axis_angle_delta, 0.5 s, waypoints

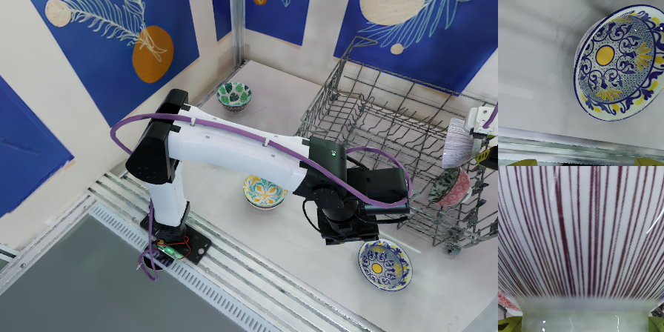R 455 -234 257, 33 30 -90, 90 18 39, 47. L 160 -82 170, 19 -39 -90, 44 -79 43, 38. Camera -119 -10 707, 48 31 -82, 54 -84 -1

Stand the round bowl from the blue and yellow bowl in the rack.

right position: 0.3 0.3 -3.0; rotation: -0.98 0.21 -0.02 14.6; gripper: 0.1
left position: 0.0 0.4 -0.6; rotation: 0.90 0.18 0.41 2.1; gripper: 3.8
